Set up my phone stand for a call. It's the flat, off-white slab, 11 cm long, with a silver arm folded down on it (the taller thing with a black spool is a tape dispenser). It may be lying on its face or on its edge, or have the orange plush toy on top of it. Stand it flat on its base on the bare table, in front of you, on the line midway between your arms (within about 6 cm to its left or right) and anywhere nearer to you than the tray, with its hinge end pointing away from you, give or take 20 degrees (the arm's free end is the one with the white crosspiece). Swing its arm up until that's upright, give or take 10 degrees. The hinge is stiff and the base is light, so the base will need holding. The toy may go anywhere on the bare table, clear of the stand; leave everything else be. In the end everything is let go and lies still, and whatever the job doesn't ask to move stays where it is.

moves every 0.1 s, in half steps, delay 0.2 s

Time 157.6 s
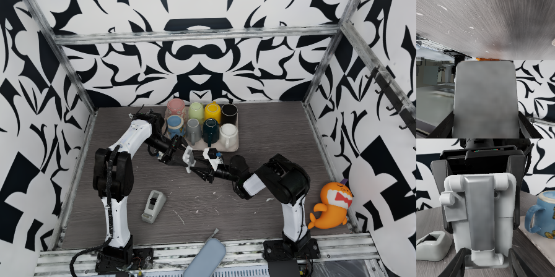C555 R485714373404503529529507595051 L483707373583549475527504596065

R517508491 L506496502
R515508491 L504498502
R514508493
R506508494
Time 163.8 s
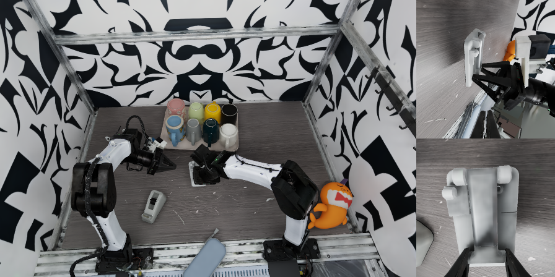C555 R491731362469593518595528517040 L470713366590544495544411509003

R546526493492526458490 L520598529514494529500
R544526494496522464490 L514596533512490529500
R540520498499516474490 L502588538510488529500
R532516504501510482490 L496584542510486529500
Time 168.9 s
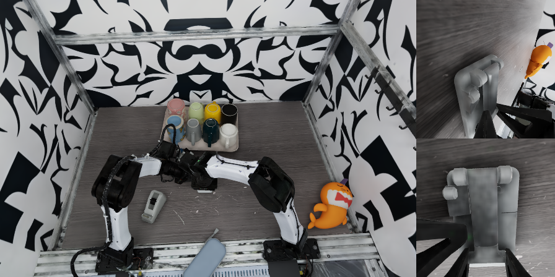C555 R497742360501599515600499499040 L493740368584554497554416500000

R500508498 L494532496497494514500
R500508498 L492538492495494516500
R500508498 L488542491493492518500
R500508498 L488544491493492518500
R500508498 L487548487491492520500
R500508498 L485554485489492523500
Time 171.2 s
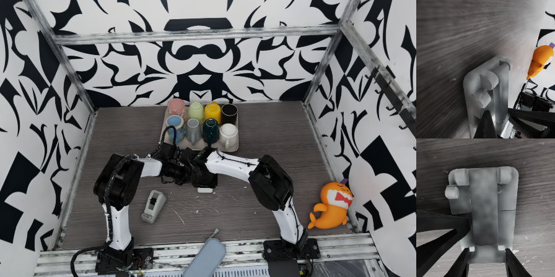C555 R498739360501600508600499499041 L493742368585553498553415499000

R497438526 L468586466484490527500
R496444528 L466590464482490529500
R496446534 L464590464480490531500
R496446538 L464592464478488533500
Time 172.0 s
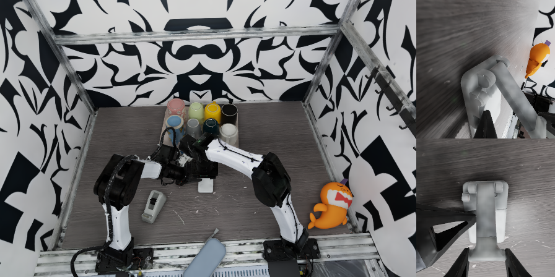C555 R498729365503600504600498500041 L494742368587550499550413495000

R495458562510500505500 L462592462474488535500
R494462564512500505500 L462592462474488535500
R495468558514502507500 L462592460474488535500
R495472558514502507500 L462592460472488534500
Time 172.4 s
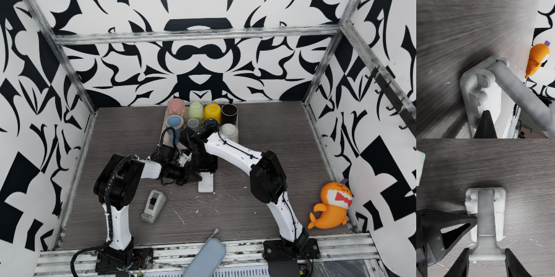C555 R498725368503600501600497501041 L494742368587550500549413494000

R493474558516502507500 L462592460472488534500
R493474562516502505500 L462592460472488534500
R494476564518504505500 L464592458472490534500
R494478564518504507500 L464592458472490534500
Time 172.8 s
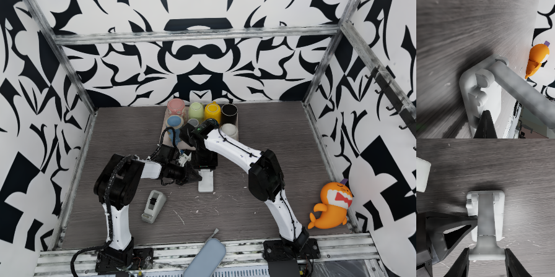C555 R498724371503600499600497502041 L494742369587550500549413494000

R494480564518506507500 L464592458472490536500
R495480562520506507500 L462592458472488536500
R495482558520506507500 L462592458472488536500
R495484556520506507500 L462592458472488536500
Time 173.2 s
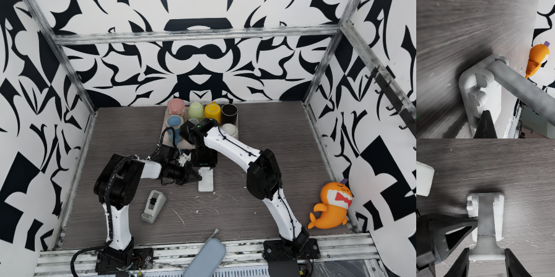C555 R497723372503600498600497503041 L494742369587549500549413493000

R495484554520506507500 L462592458472488534500
R495484554520506505500 L462592458472488534500
R495484552520506505500 L462592458472488536500
R493486550518504505500 L462592456472488536500
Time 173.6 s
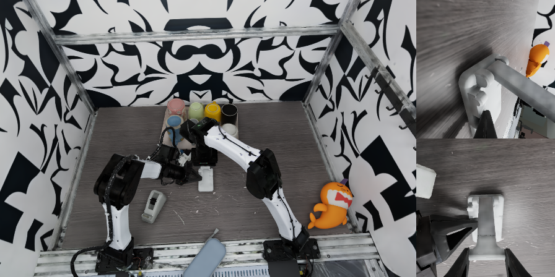C555 R497723373503600499600497503041 L494742369587549500549413493000

R494490536516504505500 L462592456470490534500
R493494522510502503500 L462592456470490534500
R491496512508500502500 L462592456470490534500
R493498510506500502500 L465592454470490534500
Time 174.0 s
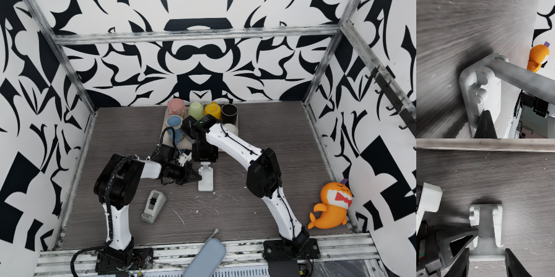C555 R498722378502600504600498501041 L494742369587550501549413493000

R492498506 L465592454470490534500
R492498502 L463592454470490534500
R492500498 L462592456470490534500
R492500494 L462592456470490534500
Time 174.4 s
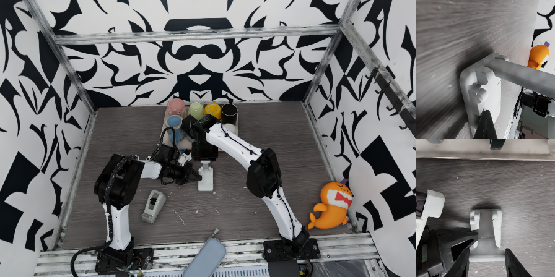C555 R498721380502600508600498501041 L494742369587550501549413493000

R493500490496500504500 L465592454470490534500
R493500488494500504500 L465592454470490534500
R495500488494500504500 L463592454470490534500
R495502488494500504500 L462592456470490534500
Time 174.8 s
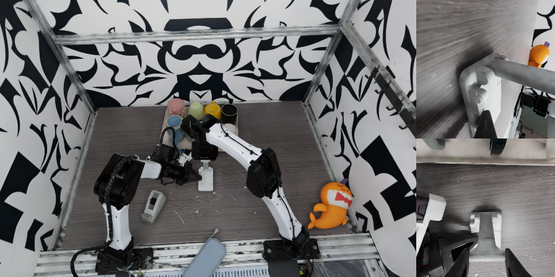C555 R498721381502600509600497500041 L494742369587550501549413493000

R495502488494500504500 L462592456470490534500
R495500488494500504500 L465592454470490534500
R495502490494500504500 L465592454470490534500
R497500490 L465592454470490534500
R497500490 L462592456470490534500
R497500490 L462592456470490534500
R497500490 L462592456470490534500
R496500492 L465592454470490534500
R498500492 L465592454470490534500
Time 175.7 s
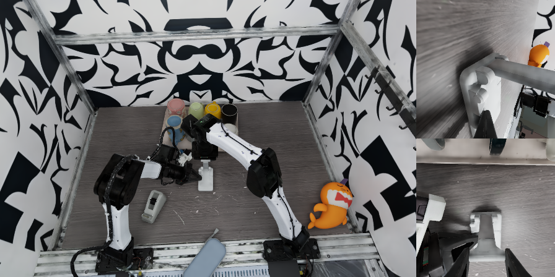C555 R498721381502600509600498500041 L494742369587550501549413493000

R498500494 L464592456472490536500
R498500494 L464592456472490536500
R500500496498498500514 L462592456472490534500
R500500500500498500505 L464592456472490534500
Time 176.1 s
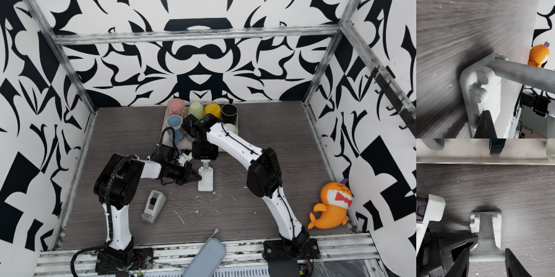C555 R498721381502600508600499500041 L494742369587549501549413494000

R504498500502496498512 L464588458472490534500
R512494499504496494507 L464584458472490534500
R521478491512496493511 L468558468476492531500
R531460482519494489505 L469530476479492525500
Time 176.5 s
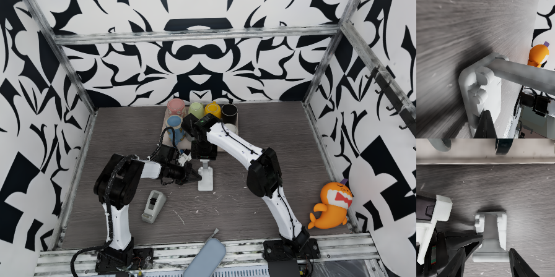C555 R496721381497600508600503498054 L494742369587549500549413494000

R546450471525494487500 L467502484483494521500
R560444463527494485500 L468474492489496515500
R566458470523496483500 L472468500495498512500
R577466476523498479500 L465456508502498506500
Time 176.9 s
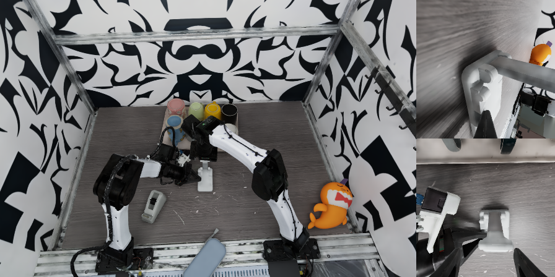C555 R495717378493599514600508499061 L492742367585552498552415499000

R581478479523500477500 L465446510506500502500
R584486473521500475500 L463442510508500500500
R567486482517498477500 L478450507508500500500
R559486491515498479500 L482456501508502498500
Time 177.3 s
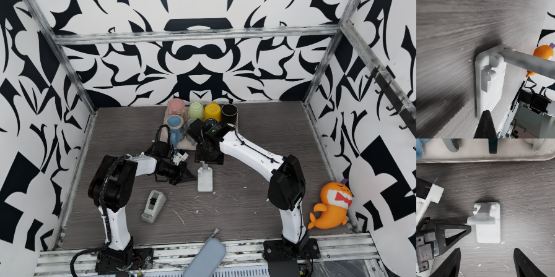C555 R501711373491597523600509499061 L486739368583555497555417503000

R554494495511498477500 L484460499506504498500
R559502489509498474500 L480458503506502498500
R559500487509498474500 L482456507508502498500
R557498487509498474500 L486456503508502498500
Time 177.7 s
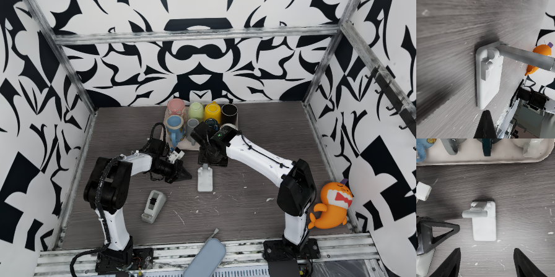C555 R503709372490596528599510500061 L483736367583556497556417503000

R553496491509498476500 L492460504508502498500
R550498495507498476500 L490462503508502498500
R550502495505498474500 L490462505508502496500
R548504495505498474500 L488460505508500496500
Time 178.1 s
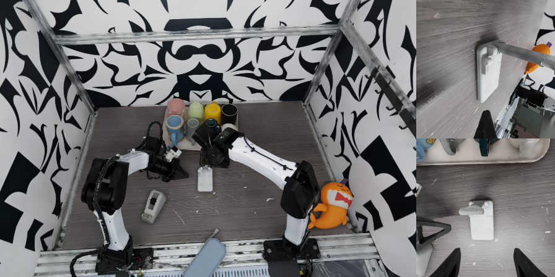C555 R505708371490595530599510500061 L480734368583556496556417503000

R548504495505498474500 L494462506508500496500
R548504495503498474500 L498464506508502498500
R544504494503498476500 L502468506508502498500
R538502494503498480500 L502472506508502498500
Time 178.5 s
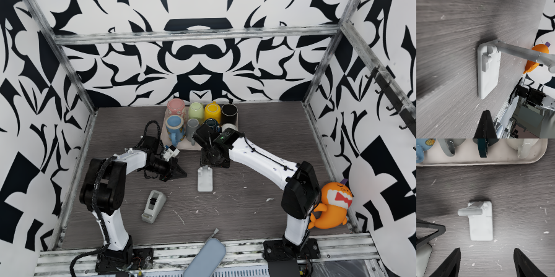C555 R506708371492595531600509500061 L478732368583556497556417503000

R528500496503498486500 L502474504508500498500
R516500497500498492500 L502474504508500498500
R506500500 L502476506508500498500
L502484504
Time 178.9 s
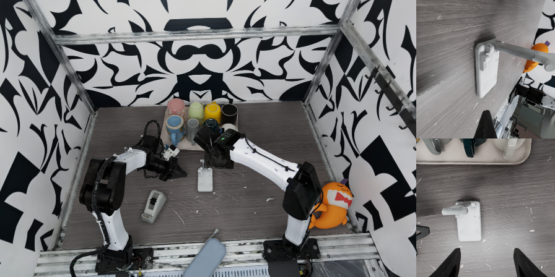C555 R510708370499595532600501500061 L478731368583556497556417502000

L502494502
R496502502
R496502502
R496502502
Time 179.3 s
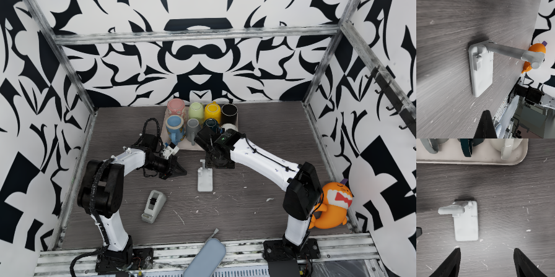C555 R511708370500595532600499501061 L478728368583555498555417500000

R496500502
R496500502
R496500502
R496500502
R496500502
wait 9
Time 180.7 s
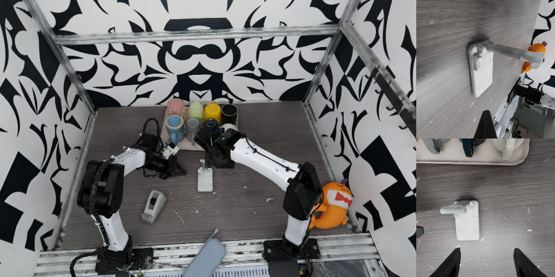C555 R511708370500595532600500501061 L478728368583555498555417500000

hold
hold
hold
hold
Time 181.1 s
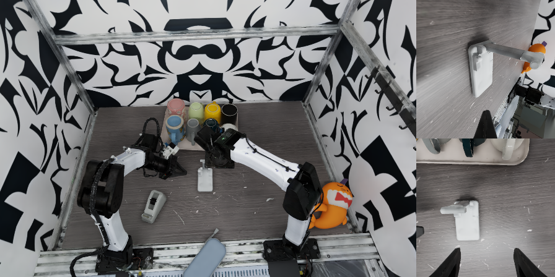C555 R511708370500595532600500501061 L478728368583555498555417500000

hold
hold
hold
hold
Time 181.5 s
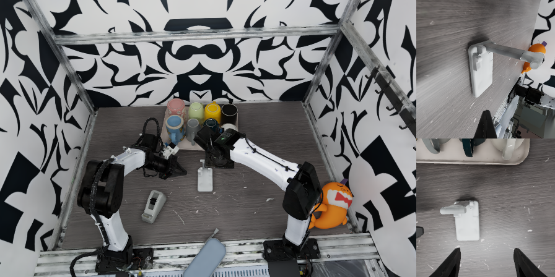C555 R511708370500595532600500501061 L478728368583555498555417500000

hold
hold
hold
hold
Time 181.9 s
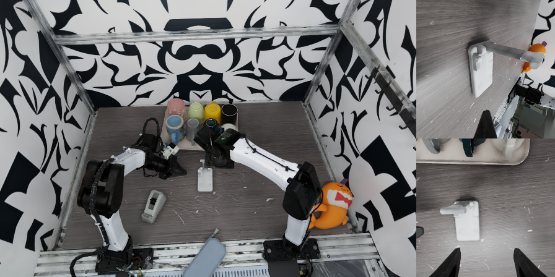C555 R511708370500595532600500501061 L478728368583555498555417500000

done
